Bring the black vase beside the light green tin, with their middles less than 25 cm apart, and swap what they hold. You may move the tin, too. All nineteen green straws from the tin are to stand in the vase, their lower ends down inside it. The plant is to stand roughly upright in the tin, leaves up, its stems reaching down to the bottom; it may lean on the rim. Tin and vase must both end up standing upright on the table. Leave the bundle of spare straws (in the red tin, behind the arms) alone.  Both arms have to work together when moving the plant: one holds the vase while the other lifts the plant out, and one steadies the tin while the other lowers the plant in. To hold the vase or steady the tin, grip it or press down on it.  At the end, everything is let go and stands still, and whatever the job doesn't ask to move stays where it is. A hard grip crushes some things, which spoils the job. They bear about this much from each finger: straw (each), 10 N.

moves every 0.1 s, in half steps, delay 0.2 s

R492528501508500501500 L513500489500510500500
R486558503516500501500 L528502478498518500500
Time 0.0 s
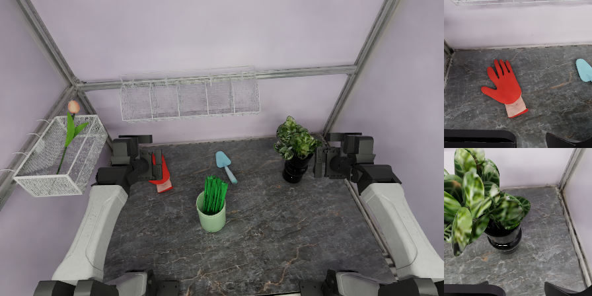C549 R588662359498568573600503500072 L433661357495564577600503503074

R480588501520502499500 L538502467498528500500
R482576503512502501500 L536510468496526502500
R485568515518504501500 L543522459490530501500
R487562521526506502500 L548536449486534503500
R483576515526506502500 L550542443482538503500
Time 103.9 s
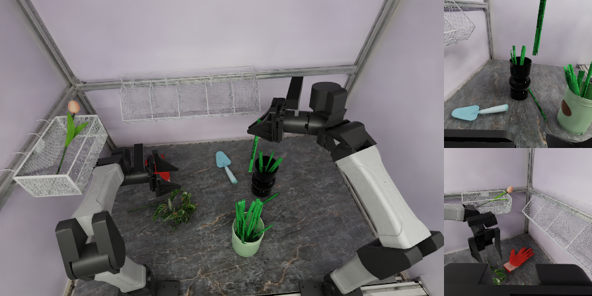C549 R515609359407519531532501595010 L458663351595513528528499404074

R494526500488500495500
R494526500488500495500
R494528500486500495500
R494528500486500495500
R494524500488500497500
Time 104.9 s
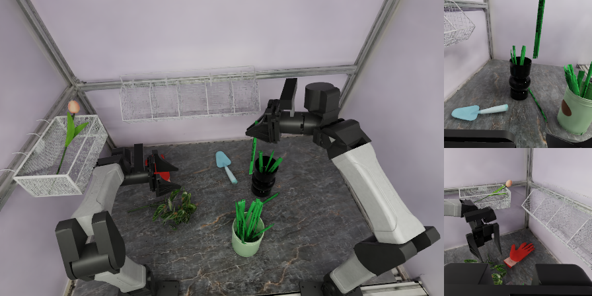C549 R514613359408523530532504595010 L458663351595513528528499404074

hold
R517512517
R536522532
R553524552
R566524565
R547516551502496502500
R545502543504492504500
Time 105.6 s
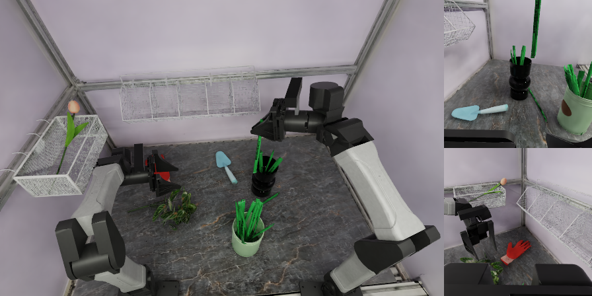C549 R520615364409524533535505593010 L458663351595513528528499404074

R550488537508490505500
R542480529510488505500
R538512525508492505500
R527546514506490504500
R518574507504490504500
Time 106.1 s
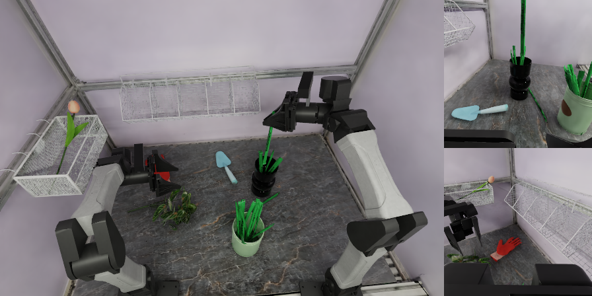C549 R530617376409523534537506593010 L458663351595513528528499404074

R512570501512492505500
R512530497522494507500
R508508495532494508500
R508502497536496508500
R508512497532496508500
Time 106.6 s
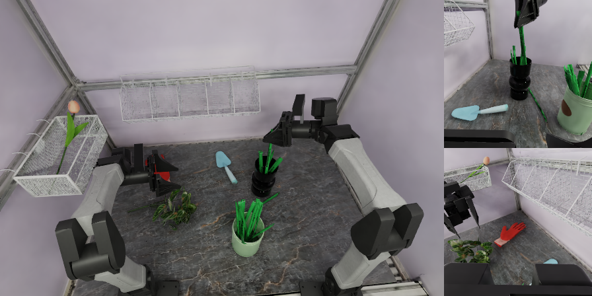C549 R532641377408527529534517592010 L458663351595513528528499404074

R510522501526496508500
R508534505520496507500
R508540503520498507500
R508536501520498505500
R508528501520498505500
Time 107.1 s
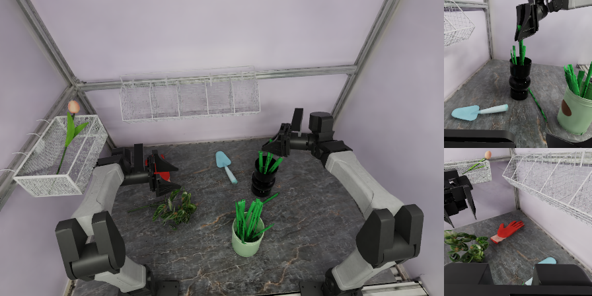C549 R532654377408524530533513593010 L458663351595513528528499404074

R508504503522498505500
R508494503520498505500
R508482503518498505500
R508474501518498505500
R508474499514498505500
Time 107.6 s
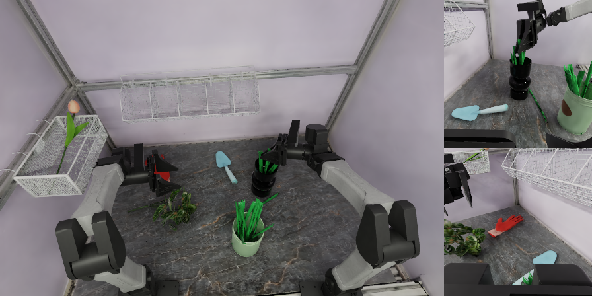C549 R532662376407523530533511594010 L458663351595513528528499404074

R508478499512498505500
R508478497512498505500
R508478497512498505517
R506478494510498505517
R502478496508498503511
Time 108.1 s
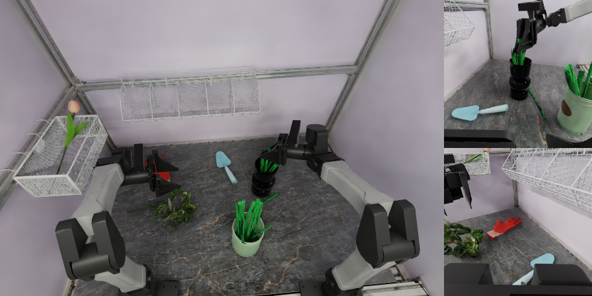C549 R533662377407521531533508594016 L458663351595513528528499404074

R500484496
R498494498
hold
hold
hold
